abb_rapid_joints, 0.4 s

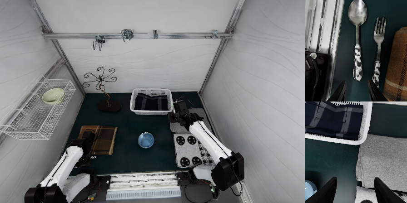R joints 20 74 64 -40 10 11, 341 -211 204, 65 6 -76, 10 -100 0, 63. L joints 0 56 33 -71 -24 -101, 103 373 66, -8 39 -92, 98 18 -1, 33. Camera -131 -36 899, 65 -4 -76, -4 -100 1
T_ROB_R: MoveAbsJ [20.0,73.9,64.0,-40.1,9.7,11.0], vmax, fine, tool0;
T_ROB_R: g_MoveTo 63.2;
T_ROB_L: MoveAbsJ [-0.3,56.4,32.9,-71.1,-23.6,-100.7], vmax, fine, tool0;
T_ROB_L: g_MoveTo 32.7;

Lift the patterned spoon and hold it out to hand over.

T_ROB_R: g_MoveTo 63.7;
T_ROB_L: MoveAbsJ [-0.1,57.4,29.4,-66.1,-23.6,-100.2], vmax, fine, tool0;
T_ROB_L: g_MoveTo 32.9;
